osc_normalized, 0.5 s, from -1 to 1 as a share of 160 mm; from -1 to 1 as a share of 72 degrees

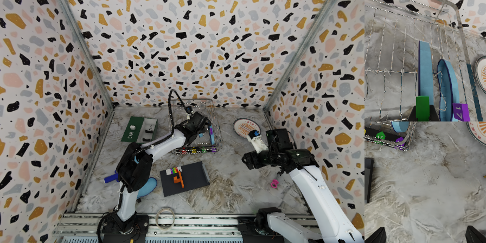R 238 -259 211, 46 16 -87, 34 -94 0, 82. L 444 -21 180, 75 -22 -62, 5 -92 39, 10. Camera -110 67 870, 64 -1 -77, 1 -100 2

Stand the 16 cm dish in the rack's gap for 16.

[0.000, 0.000, 0.000, 0.000, 0.000, 0.000, -0.76, 0.006, -0.020, -0.018, 0.014, 0.002, -0.002, 1.00]
